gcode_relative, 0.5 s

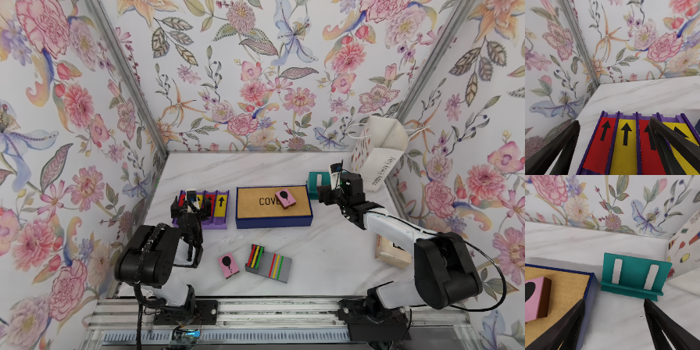R 405 -204 155, 82 15 -55, 19 -98 2, 78. L 362 331 148, 96 27 -6, 25 -94 -21, 94. Camera -135 57 881, 64 0 -77, -1 -100 0

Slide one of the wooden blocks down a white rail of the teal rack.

T1 G91 G1 X-16.9 Y105.1 Z12.7 A-4.6 B21.1 C11.4 S78.4
